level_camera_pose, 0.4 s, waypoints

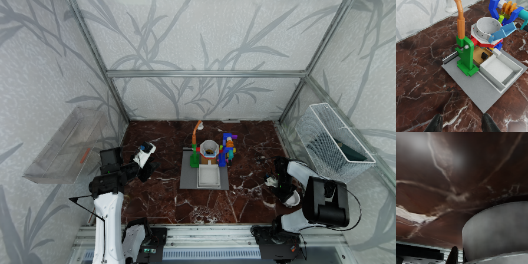R 435 855 261, 21 91 -35, 86 0 51, 7. L -184 616 346, 55 54 63, 75 1 -66, 37. Camera 894, 0 77 64, 100 0 0
R609714315521591465586500551007 L454654337555554563575501434037

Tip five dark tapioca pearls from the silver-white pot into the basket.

R609715316521592466586499551000 L454654337555555563575501434037
